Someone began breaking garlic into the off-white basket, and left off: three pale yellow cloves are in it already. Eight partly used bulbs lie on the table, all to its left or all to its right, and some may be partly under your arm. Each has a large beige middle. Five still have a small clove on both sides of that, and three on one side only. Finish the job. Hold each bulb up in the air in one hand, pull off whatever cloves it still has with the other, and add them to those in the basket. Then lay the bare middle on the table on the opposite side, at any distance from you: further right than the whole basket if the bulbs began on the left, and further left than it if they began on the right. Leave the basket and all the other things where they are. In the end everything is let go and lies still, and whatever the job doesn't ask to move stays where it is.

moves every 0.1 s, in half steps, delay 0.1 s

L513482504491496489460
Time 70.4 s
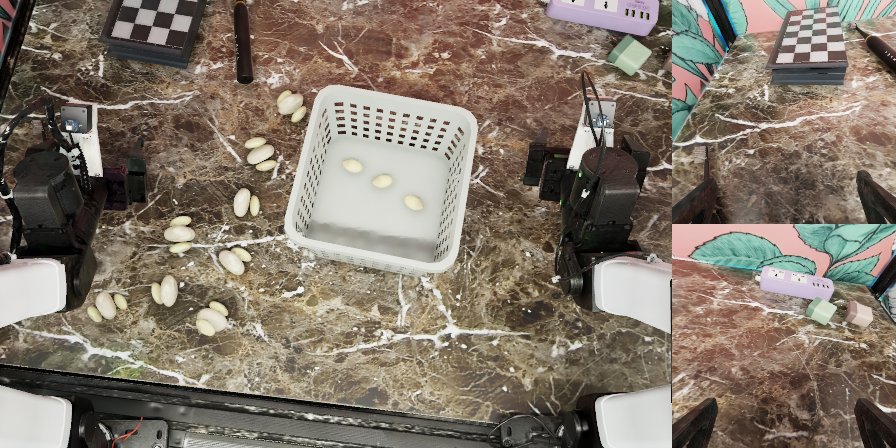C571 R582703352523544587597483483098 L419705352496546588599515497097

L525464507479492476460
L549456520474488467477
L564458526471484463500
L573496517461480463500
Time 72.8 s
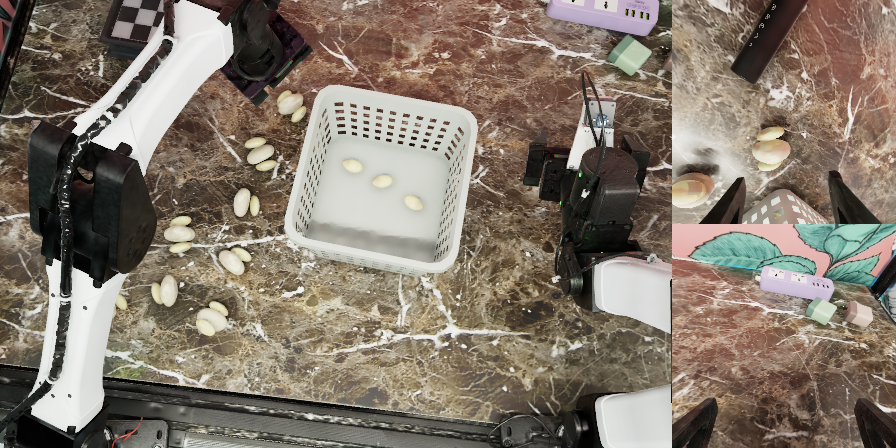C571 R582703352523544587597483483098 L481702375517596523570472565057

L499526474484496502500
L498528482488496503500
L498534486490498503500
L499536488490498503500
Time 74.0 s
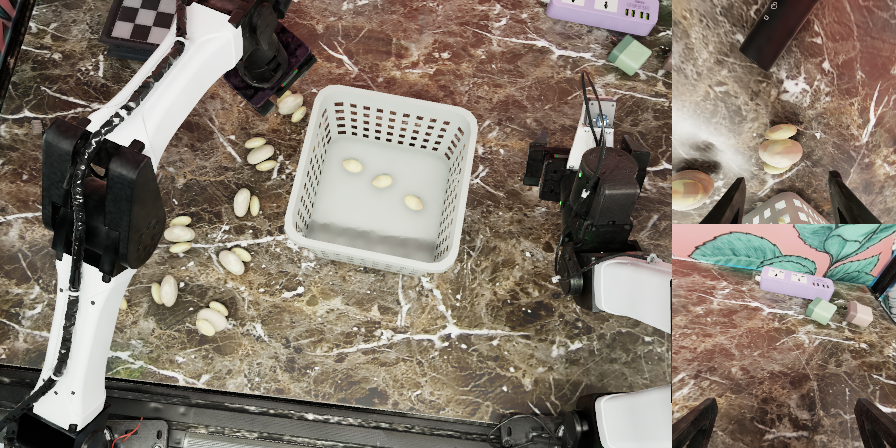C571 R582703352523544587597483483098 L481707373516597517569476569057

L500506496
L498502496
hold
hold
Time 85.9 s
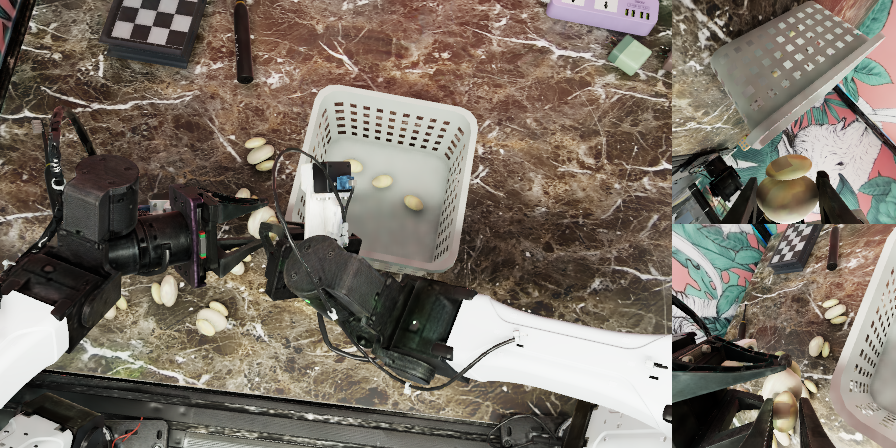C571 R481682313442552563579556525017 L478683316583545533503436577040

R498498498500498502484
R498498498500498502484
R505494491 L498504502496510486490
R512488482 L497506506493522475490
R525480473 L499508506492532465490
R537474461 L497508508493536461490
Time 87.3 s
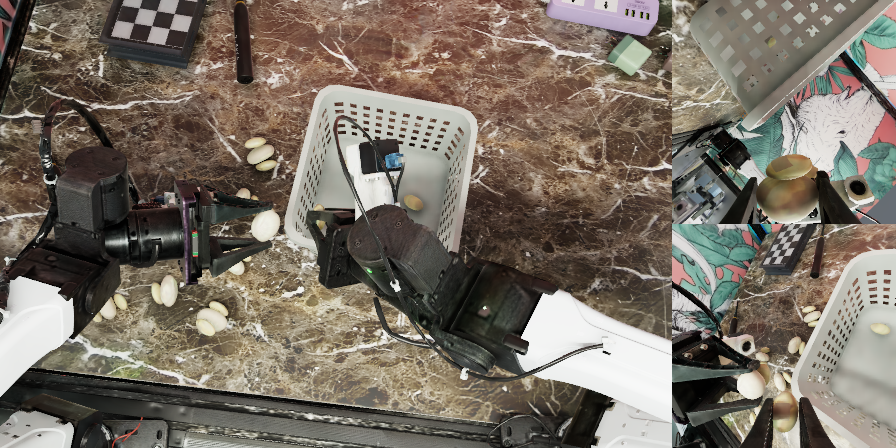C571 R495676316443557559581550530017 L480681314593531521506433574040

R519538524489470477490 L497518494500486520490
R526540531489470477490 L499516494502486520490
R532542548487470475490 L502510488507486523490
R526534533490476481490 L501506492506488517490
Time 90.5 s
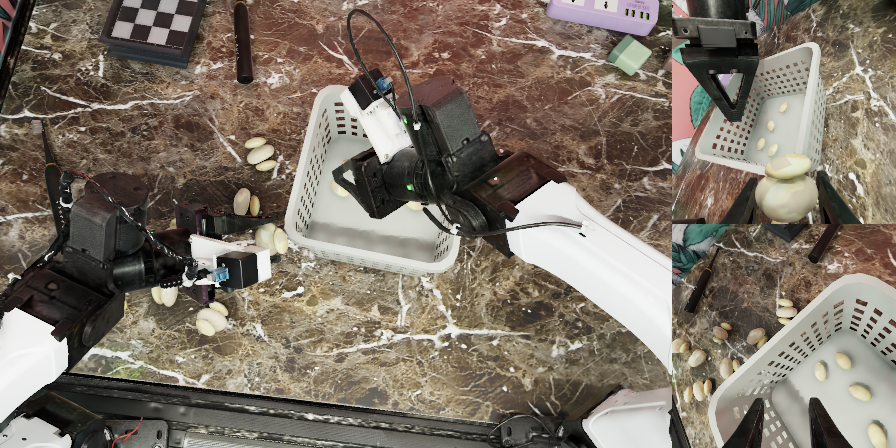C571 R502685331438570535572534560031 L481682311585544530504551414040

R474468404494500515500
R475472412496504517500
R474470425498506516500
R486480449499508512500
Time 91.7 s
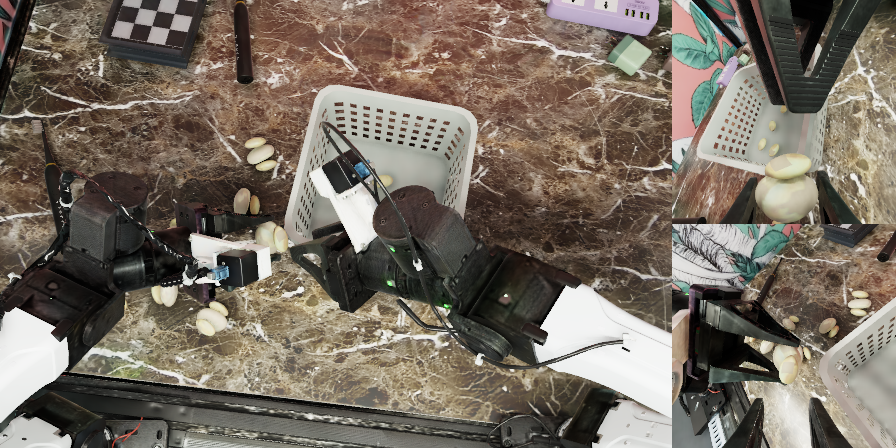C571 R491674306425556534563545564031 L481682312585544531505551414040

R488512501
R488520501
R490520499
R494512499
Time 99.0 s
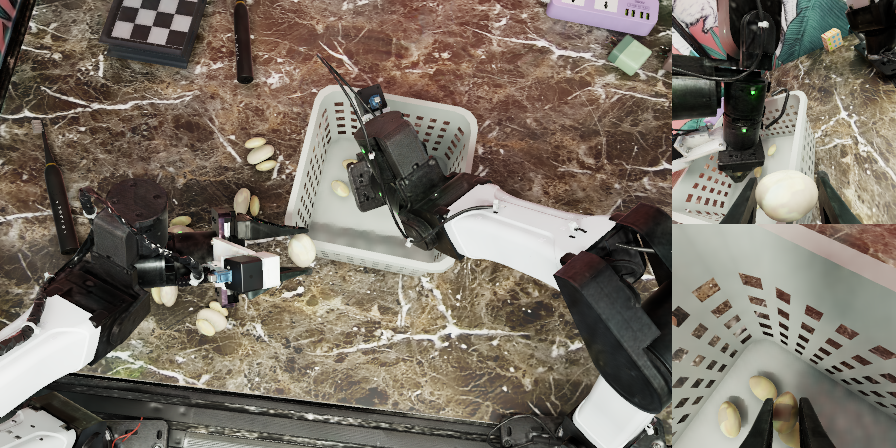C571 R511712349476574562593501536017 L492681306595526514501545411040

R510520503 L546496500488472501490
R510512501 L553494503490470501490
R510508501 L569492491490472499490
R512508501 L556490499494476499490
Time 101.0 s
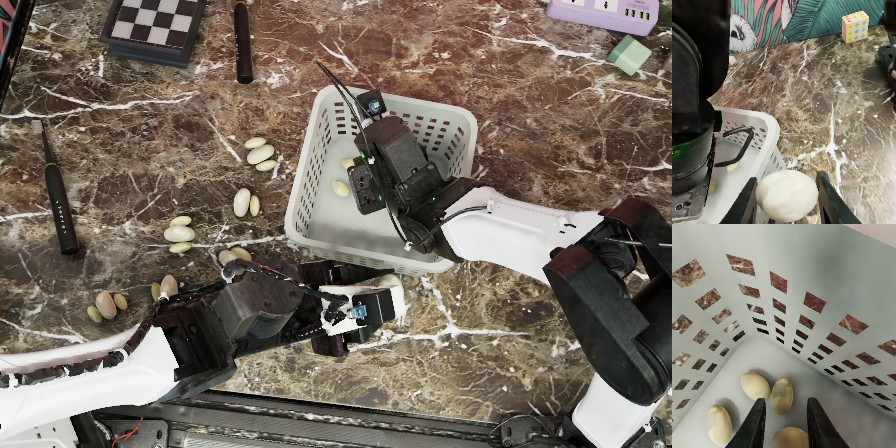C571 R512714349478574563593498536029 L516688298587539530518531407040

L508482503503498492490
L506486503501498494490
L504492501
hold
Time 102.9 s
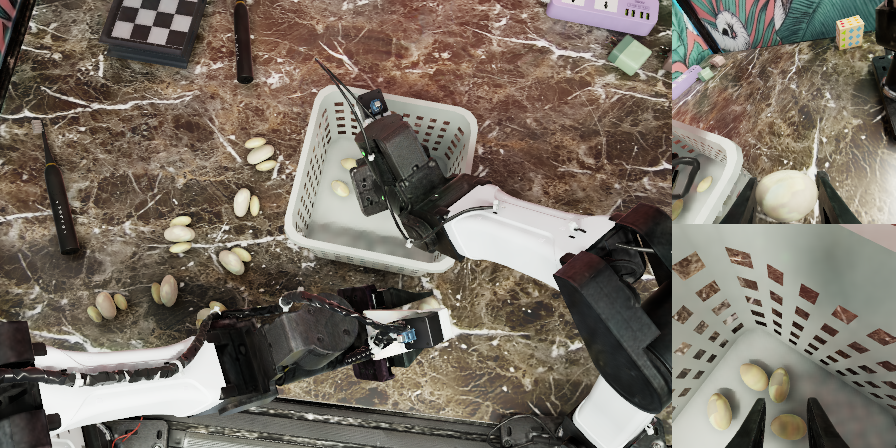C571 R513712348479577561593497536029 L528690291586541531521527406040

R499394492501496506500 L577512503488474498490
R497414492501496506500 L554512499490482499490
R500420482499494506500 L552514510490480499490
R506426469495492505500 L553520520488478501490
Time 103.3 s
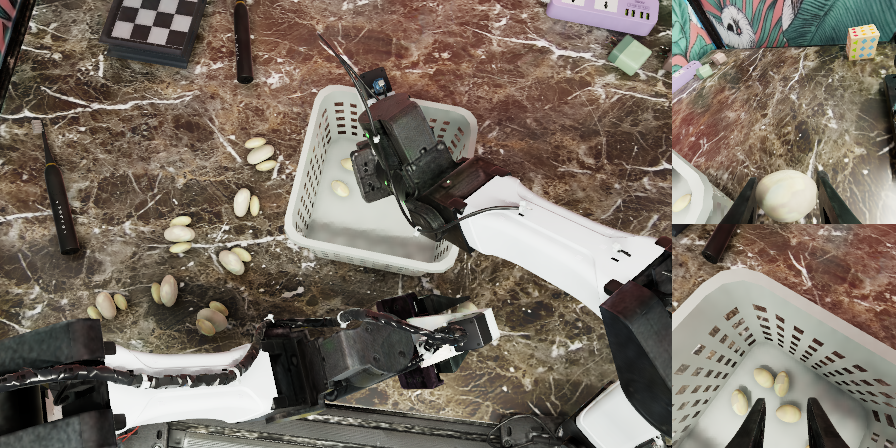C571 R513699347477576561593499536029 L540691290584540537530522407040

R507414463493490505500 L572528525486476504490
R501420476497492506500 L546530516489482505490
R502420469497492508500 L543530521489482507490
R509430457495490505500 L544530531487480508490
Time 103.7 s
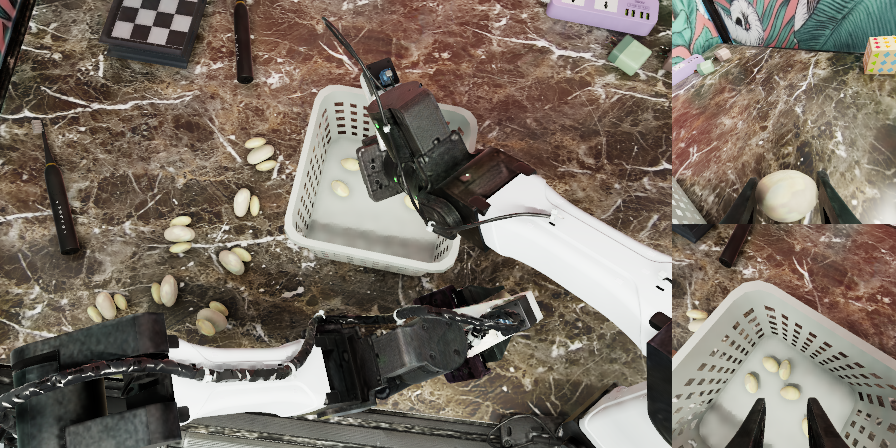C571 R514691344475577559592501538029 L550694294580542542538518409040

R513426446493488505500 L562530543487478508490
R509430459497490506500 L540530531489484507490
R507430457497490506500 L534536532487484510490
R510438448495490507500 L539538537487482510490
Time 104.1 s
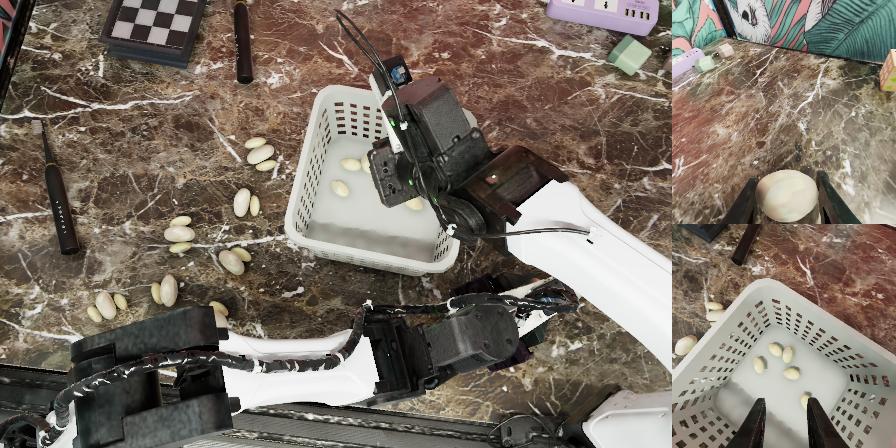C571 R516683338473579555591503541029 L560695298577544546545513412040

R514436438493488505500 L557536549487478508490
R510442450497490506500 L533536542489482509490
R504446455497490508500 L530542545487480512490
R502454455495490507500 L534544546487478512490
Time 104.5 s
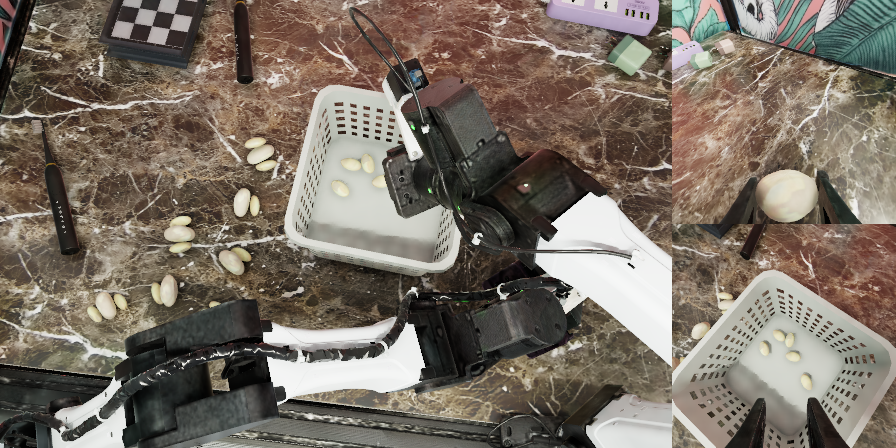C571 R519677332471580552590505543029 L570697303574546549552508415040

R502456451493488507500 L553542554487476510490
R499456462497488508500 L529544541489482511490
R497462472499490508500 L521558542488480514490
R494470481501492506500 L521566542488478514490
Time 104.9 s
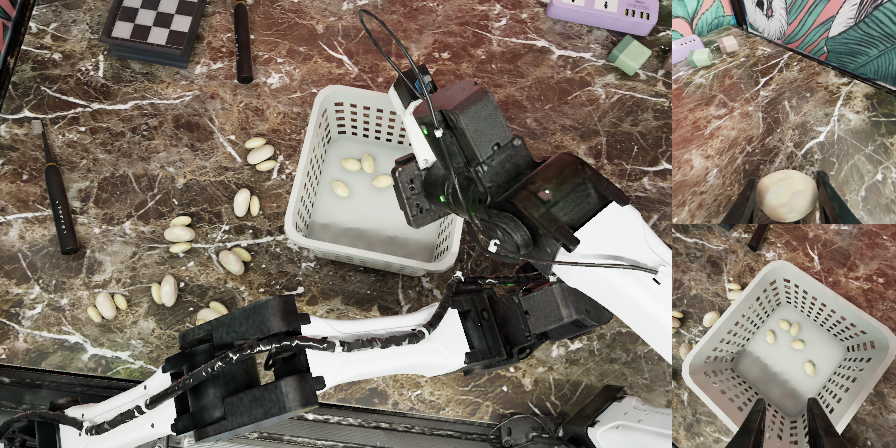C571 R520674327468582548589508545029 L580700310569548553559504419040

R492474487503494506500 L532564546487478512490
R493474491503494506500 L517562536490482513490
R491474493505494505500 L495570525490482515490
R493474493505496505500 L484568518492482513490
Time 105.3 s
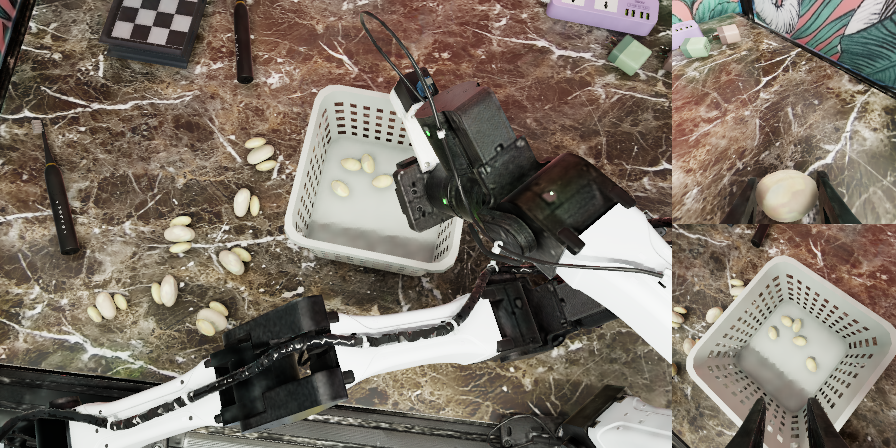C571 R520673326468582547589508546029 L588704314566550556565500424040

R495480495505498505500 L486564514491484511490
R498490496 L487558512493486509490
L487546510495488509490
R498504502 L487540508497492508490
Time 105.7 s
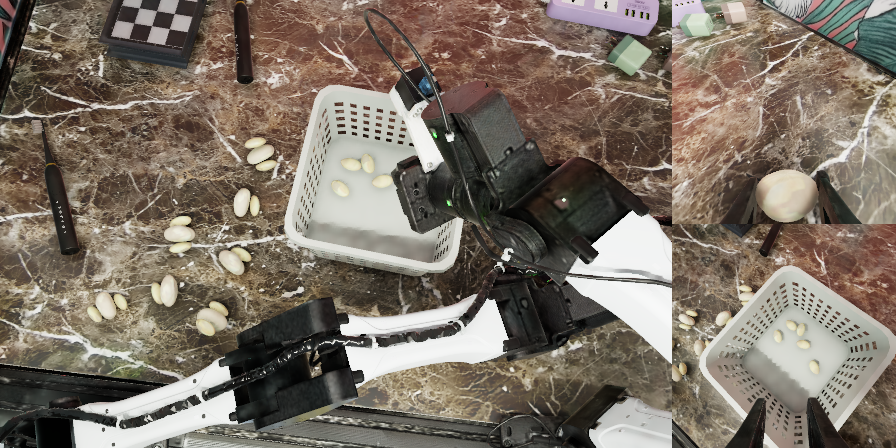C571 R520670325465580548588510547029 L587710316561554558569499428040

R500504502 L487536506499494508490
R500504502 L487538506499496510490
R498504502 L487540506499496510490
R498504502 L486542504499496510490
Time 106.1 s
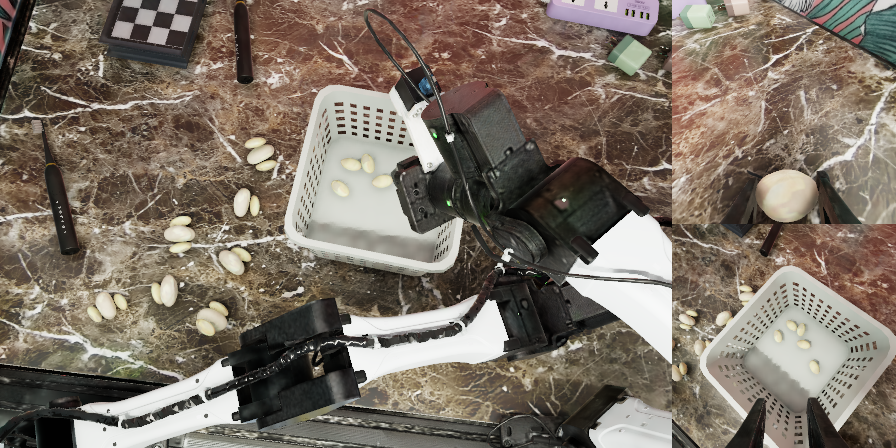C571 R520670325465580548588510547029 L587712316560555558570499429040

R500504502 L486540504499496510490
R500504502 L489534505499496508514
L489528505499496508514
L489526505499496508513
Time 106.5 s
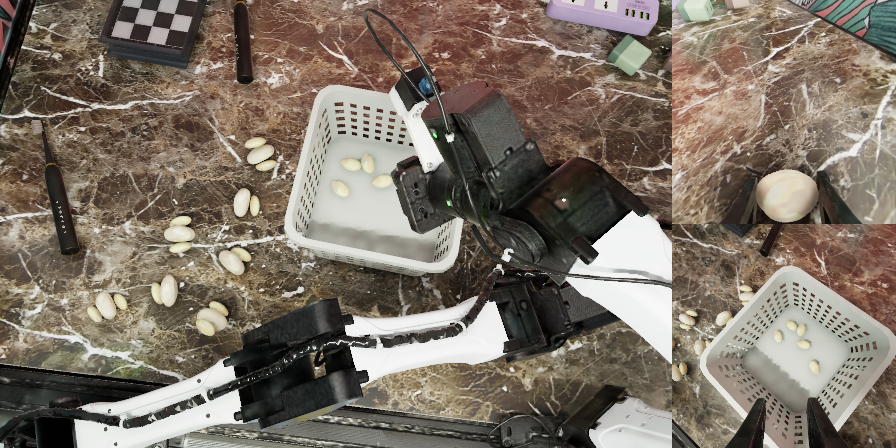C571 R520670325465580548588510547029 L587714316560555558570499429046

L489526505501496508500
L489526505501496508500
L488526503499498508500
L490520501499498506500
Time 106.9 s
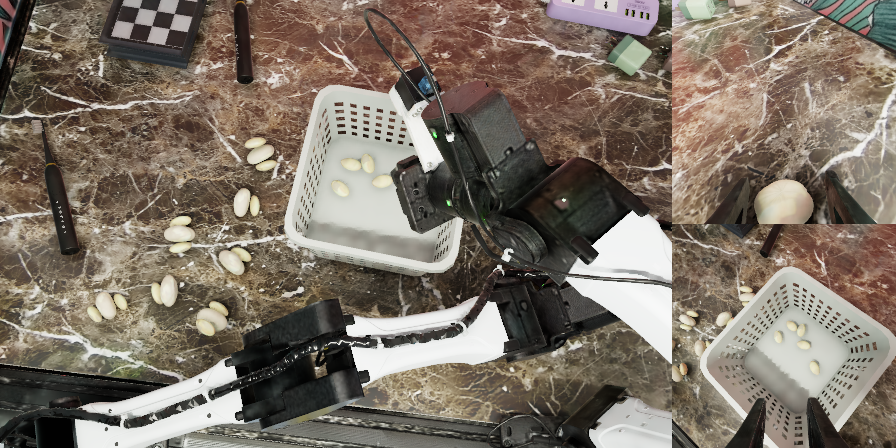C571 R520670325465580548587510547029 L586716316558556559571500429052

R500504500 L494508503
R500504500
hold
hold
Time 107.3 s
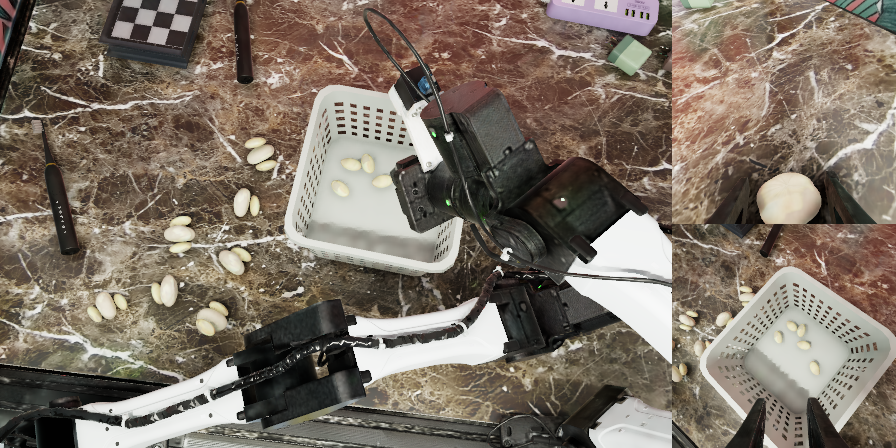C571 R519670326465580548588510547029 L585718316557558559571502430052

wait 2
L496466499500502502500
L491434495500504502500
L461406475499512506500
L432378458497518508500
L419374450499522506500
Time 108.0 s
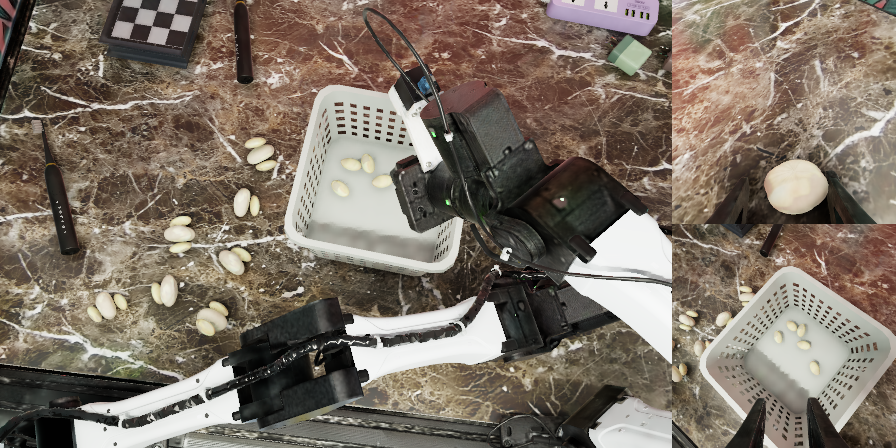C571 R519670326465580548588510547029 L580718315553562557570505429052

L433378450500524498500
L439410449500524496500
L458450457500520498500
L456464455498520500500
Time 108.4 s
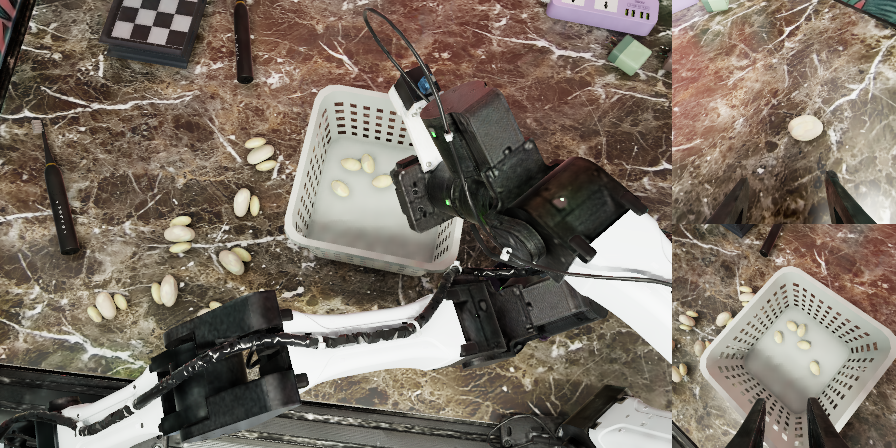C571 R519670326465580548588510547029 L567704309554566552564507424052

L452458452498522498500
L437448443498522498500
L458436455501520494500
L462430456501520490500
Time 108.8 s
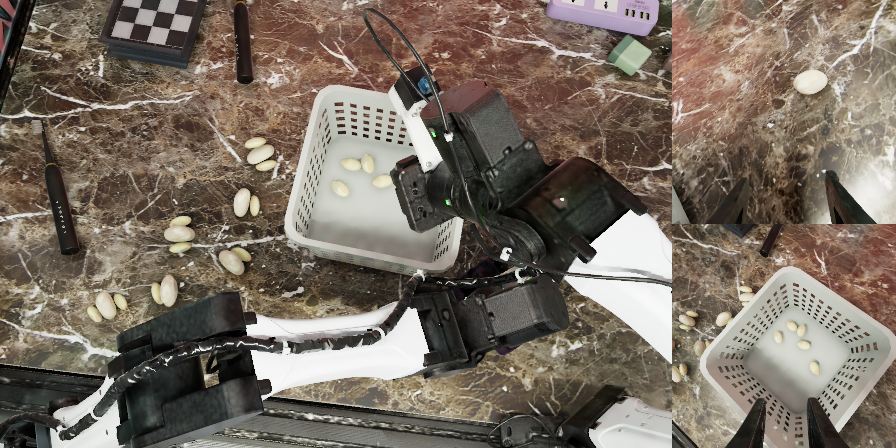C571 R519670326465580548588510547029 L556705304553571547559509420052

L456440451499522492500
L434454442498524498500
L454456451500520496500
L455454449500522496500
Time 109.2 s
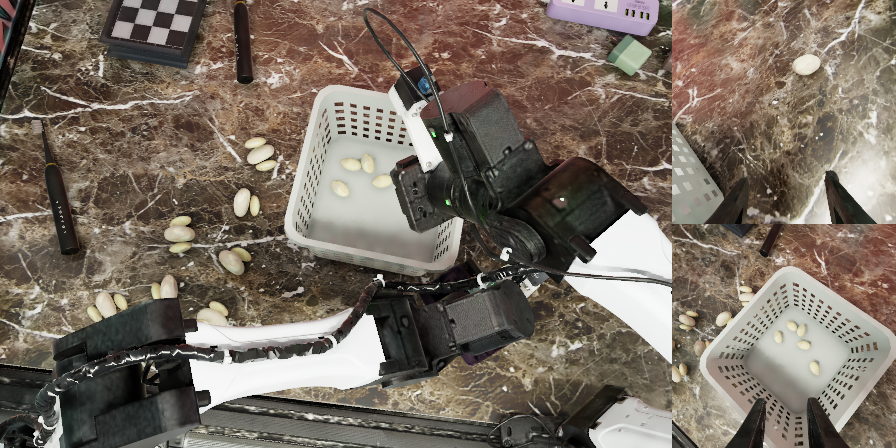C571 R519670326465580548588510547029 L547700299555571543554509416052

L447458446498522498500
L430464438498524502500
L445464448498520500500
L442464455498522500500
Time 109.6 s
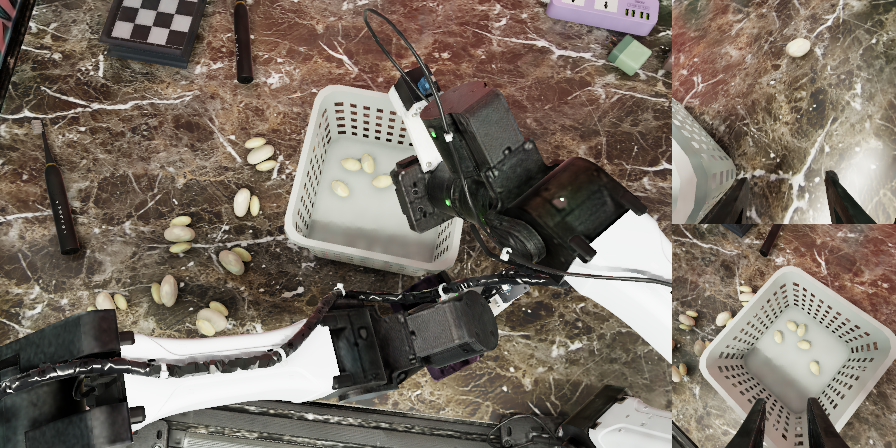C571 R519670326465580548588510547029 L538696294557573539548509413052

L430472458496524502500
L412480457497526506500
L433478464496522502500
L433478480496520502500
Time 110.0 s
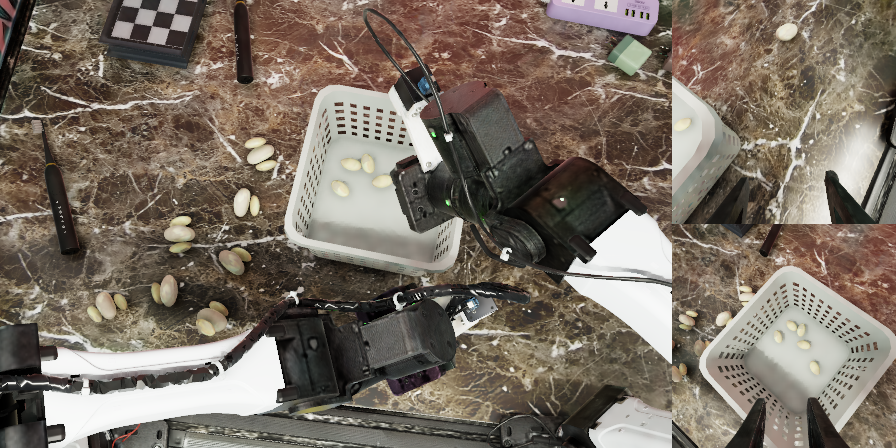C571 R519670326465580548588510547029 L528693289559574533541509409052

L424484491497522504500
L404490494497524506500
L426488489497522504500
L433488492496524502500
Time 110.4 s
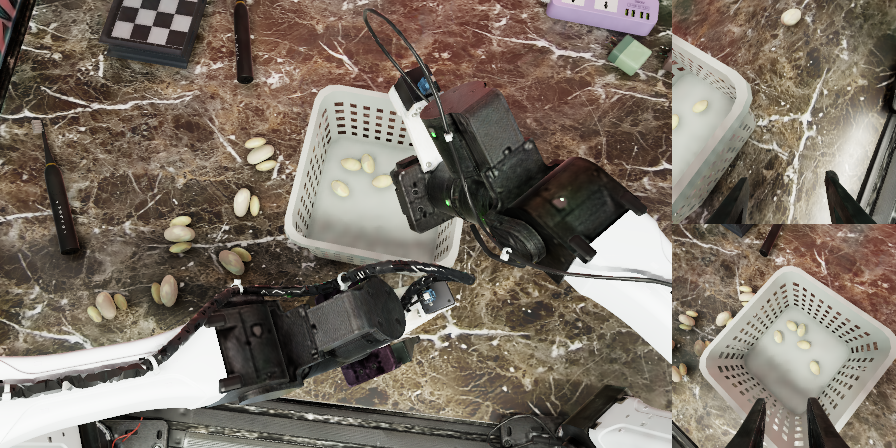C571 R519670326465580548588510547029 L517690291558575530536509407052

L431492498497526504500
L412498509495528507500
L431496498497526504500
L437494494496528502500
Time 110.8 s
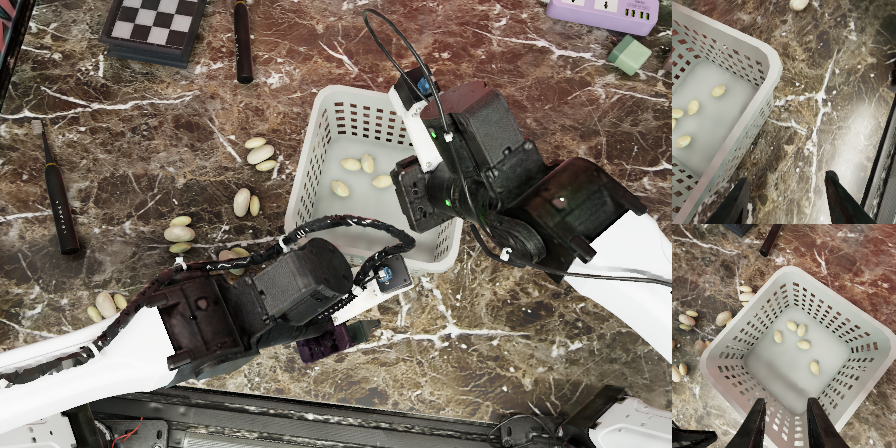C571 R519670325465580548588510547029 L506688296558577526531509405052

L433498494495532505500
L420498502493532505500
L437498496494528503500
L442498489494532501500
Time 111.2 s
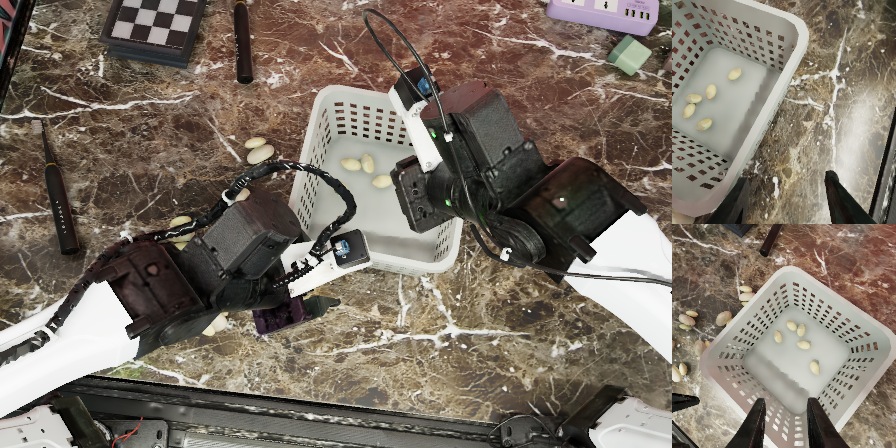C571 R519670325465580548588510547029 L495687302557579522526508404052

L440498491494536501500
L428494505494534499500
L447488498498530496500
L462490501497534494500
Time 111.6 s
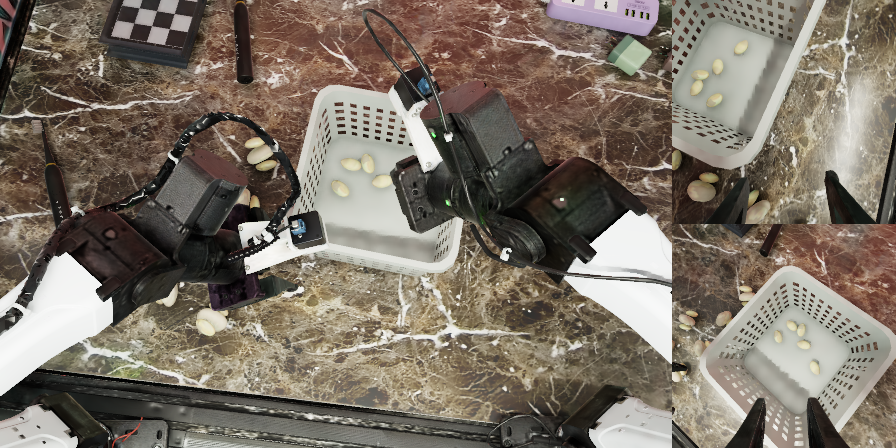C571 R519670325465580548588510547029 L483689307555582515519506402052

L465498508497536494500
L455508526495536495500
L467506514495530495500
L479510513495532493500
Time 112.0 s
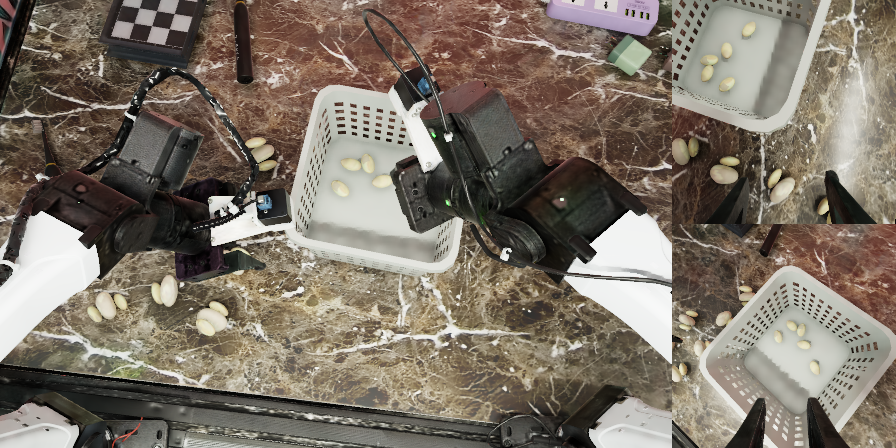C571 R519670325465580548588510547029 L474691314554583510511504401052

L484512518497534492500
L478520535495534491500
L483514522497526490500
L489516522497528490500
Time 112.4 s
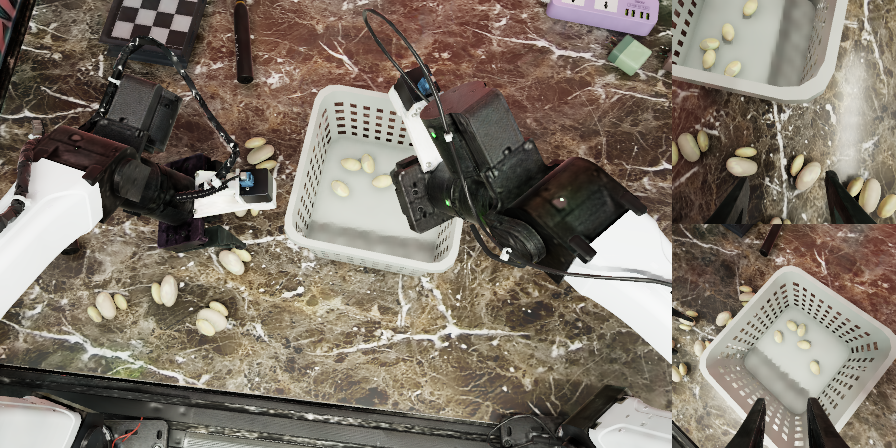C571 R519670325465580548588510547029 L468696322553584502501502400052

L493516523497530490500
L493522537497530490500
L491520525495522491500
L494514515495524489500
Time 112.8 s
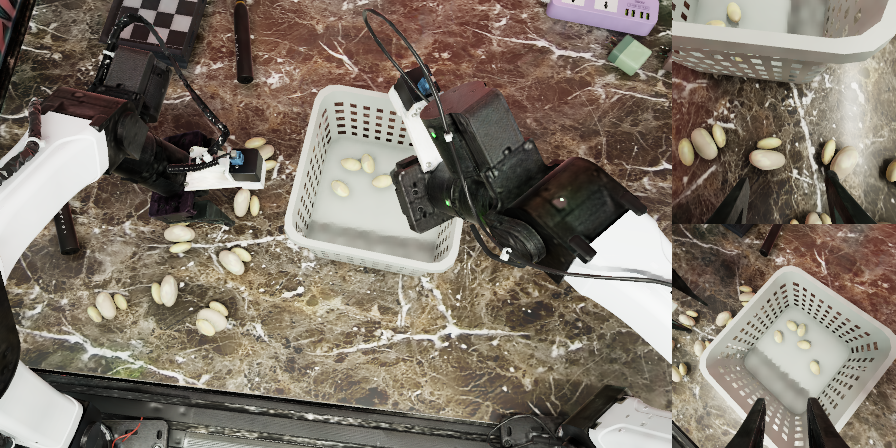C571 R519670325465580548588510547029 L464702332552585496490502400052

L499506508495524489500
L499506510495522489500
L500506504493520489500
L503502494491516489500
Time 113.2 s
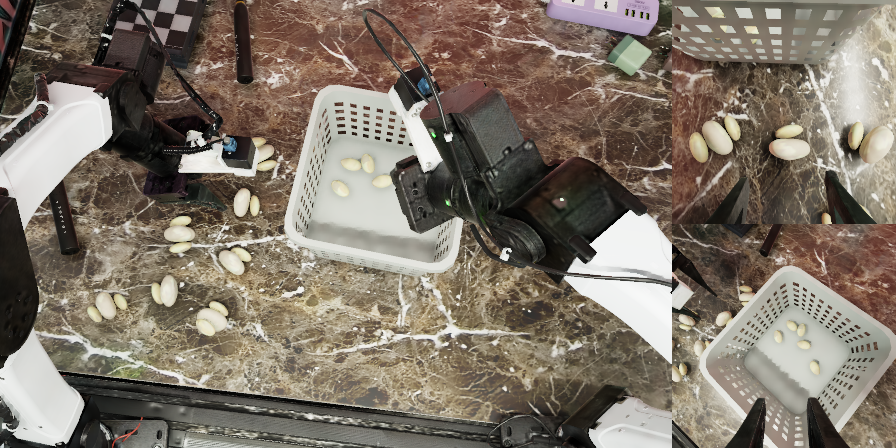C571 R519670325465580548588510547029 L462705338552585493483502401052

L510500485491512489500
L515500476493508489500
L519502473493506489500
L523506473491506489500
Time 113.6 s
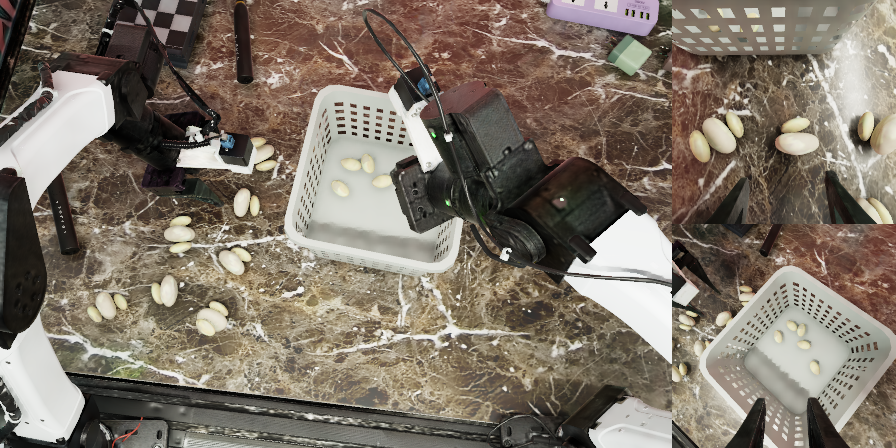C571 R519670325465580548588510547029 L461707339551585491479502402052

L525512473491506489500
L523514471491504489500
L520508469491504489500
L520502469491504489500
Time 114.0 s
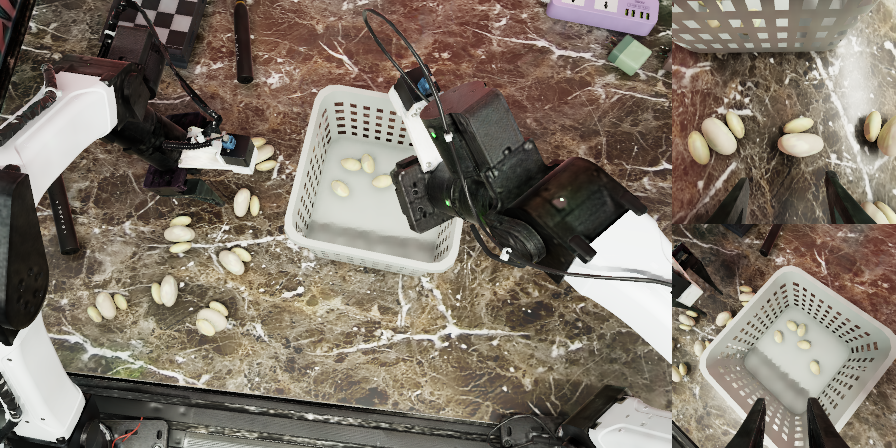C571 R519670325465580548588510547029 L462709340551585491479502402052

L521498471491504489500
L521498471491504489500
L520498469491504489500
L517498474491504491500
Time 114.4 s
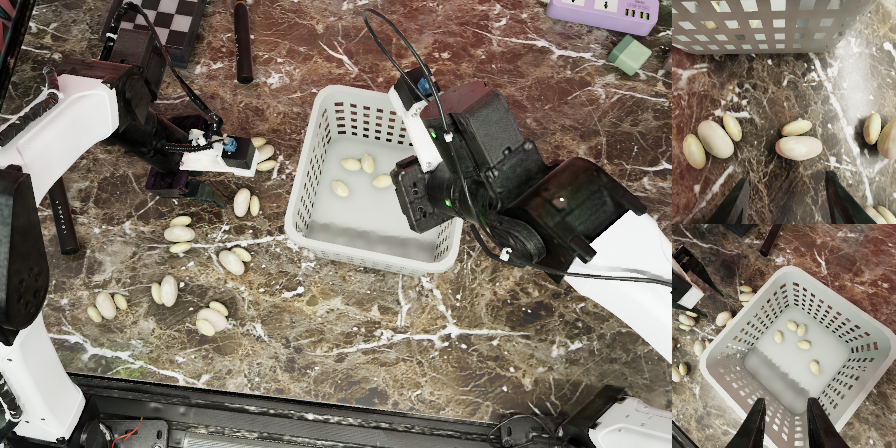C571 R519670325465580548588510547029 L462709339552585490479502402052

L510494483493502493500
L505494491
L501496494
L500498496
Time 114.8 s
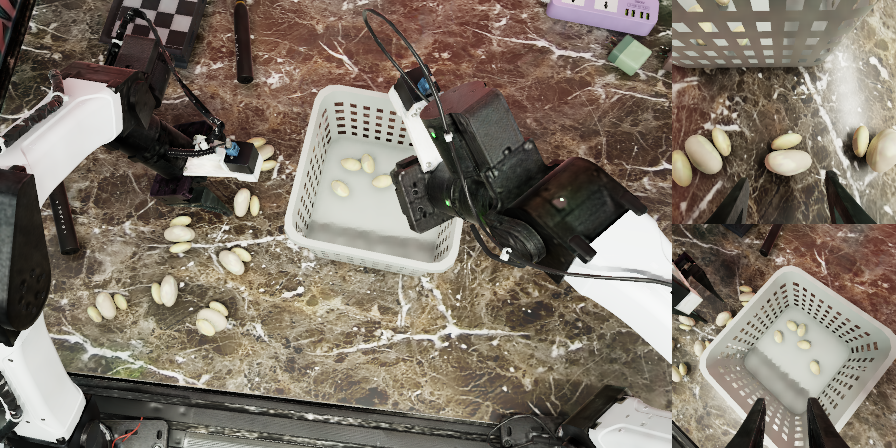C571 R519670325465580548588510547029 L464709337555582487478499403052

hold
hold
hold
hold
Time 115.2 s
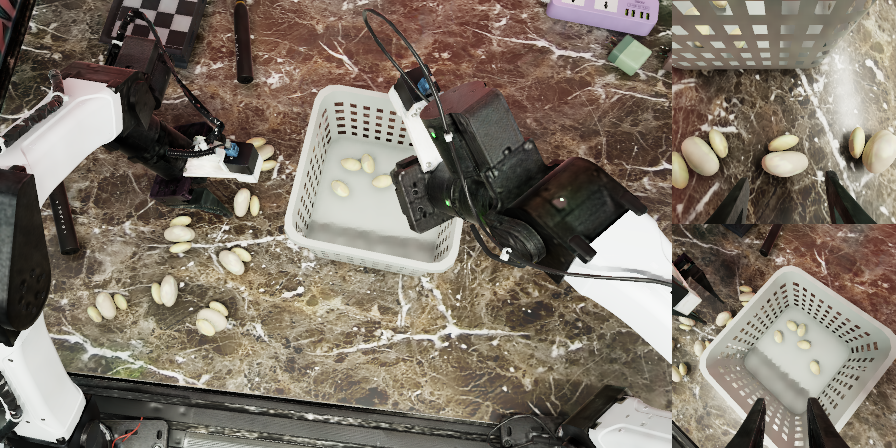C571 R519670325465580548588510547029 L464709336556582486478499403052

hold
L504512500500502502500
L510524499498502502500
L512532499496504502500
L514536500
L510534503
L509528505500502502500
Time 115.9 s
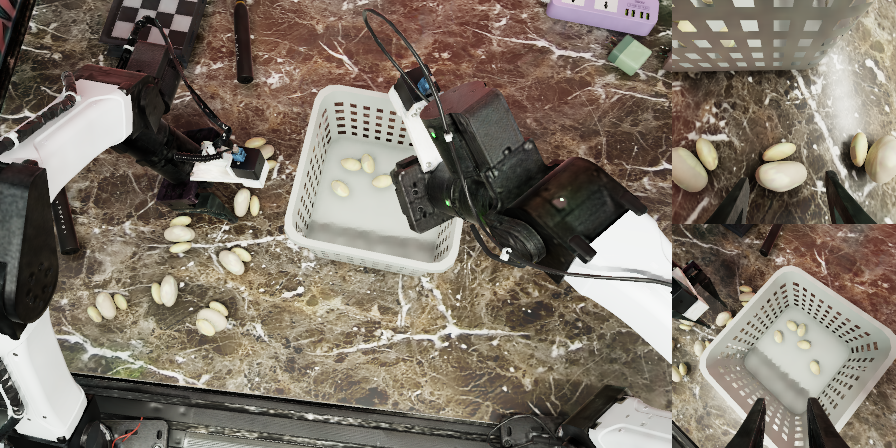C571 R519670325465580548588510547029 L466713335555582483475496403052

L509526505
L509528505499500504500
L508528503
L506524503
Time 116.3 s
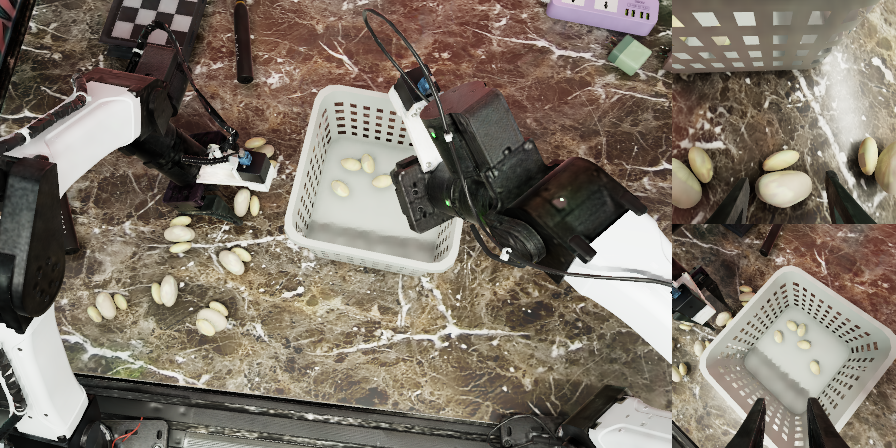C571 R519670325465580548588510547029 L468715335555582482474496404052

L503518506
L499514506
L499514504
L499514504
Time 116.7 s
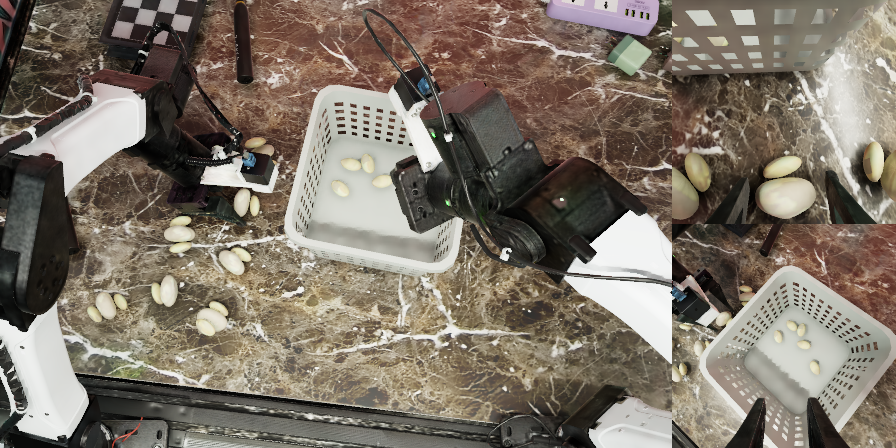C571 R519670325465580548588510547029 L468716335555582482474496404052

L498512502
L498508502
L498504500
hold
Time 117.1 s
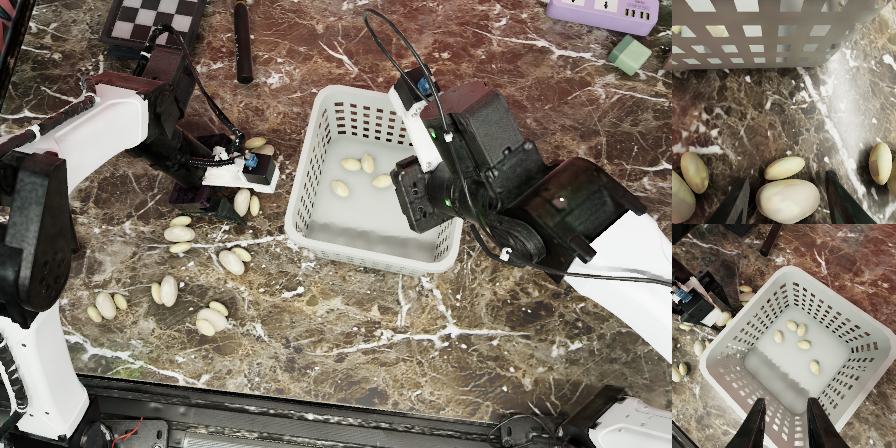C571 R519670325465580548588510547029 L468717335554582482475495403052

hold
hold
hold
L500500500500502500460
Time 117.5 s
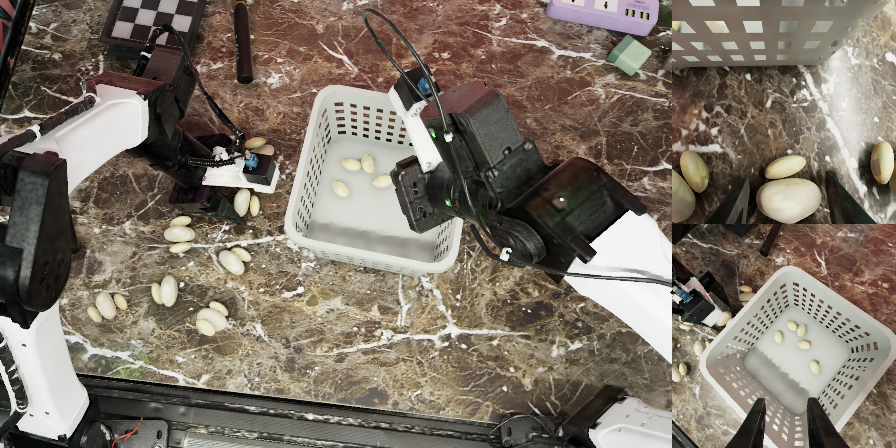C571 R519670325465580548588510547029 L468717336553583482475495403052

L500500500500502500460
L500500500500502500461
L500500500500500500461
L500500500500500498461
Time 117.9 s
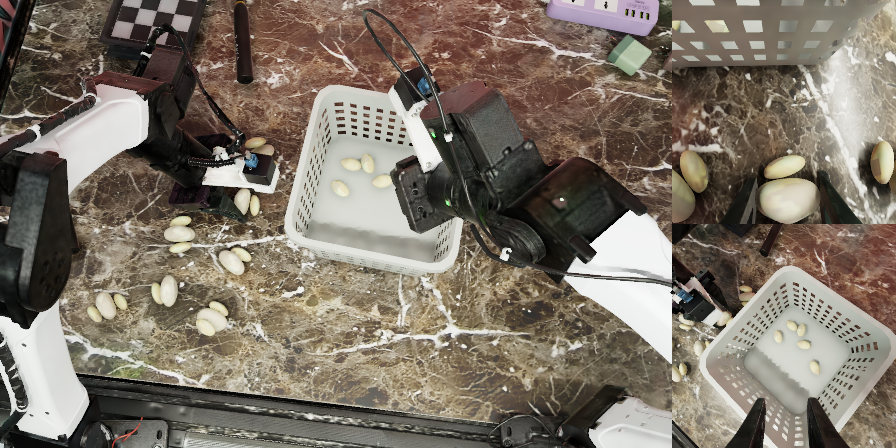C571 R519670325465580548588510547029 L468717336553583482475495403040

R483504492496494513500 L500472500503500494490
R464508484493488527500 L500446500506500487490
R447508478491482537500 L504420498517500474490
R439498479490480546500 L509396495527500460490
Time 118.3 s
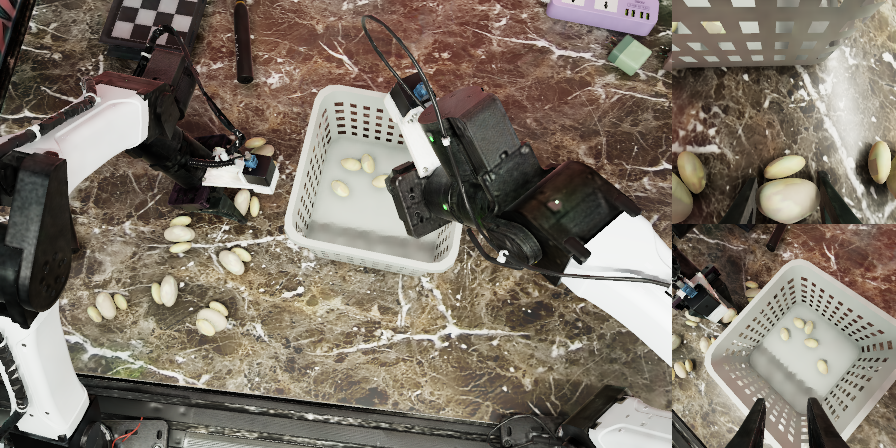C571 R516675323459581542585517550029 L468716335555582482474496403040

R431482480493480553500 L515382488536498451490
R427476481493480557500 L522382485542496446490
R429476481493480557500 L531394476543496444490
R429472483493480557500 L537402471543496444490
